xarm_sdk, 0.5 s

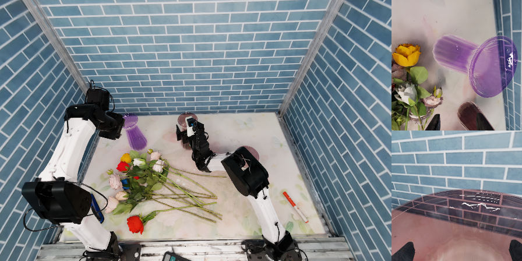R 535 22 164, 94 34 3, 35 -94 0, 93. L 435 305 256, 47 -2 -88, 85 -27 45, 36. Camera -60 -25 846, 63 0 -78, -2 -100 -2
right.set_servo_cartesian([535.3, 21.6, 164.1, -8.2, -88.0, -151.6])
right.set_gripper_position(850)
left.set_servo_cartesian([434.7, 304.8, 256.5, 152.9, -6.5, 75.8])
left.set_gripper_position(328)

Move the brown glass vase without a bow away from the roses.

right.set_servo_cartesian([538.8, 21.1, 167.4, -1.6, -87.6, -158.2])
right.set_gripper_position(813)
left.set_servo_cartesian([384.4, 310.8, 270.5, 150.6, -20.2, 52.5])
left.set_gripper_position(273)
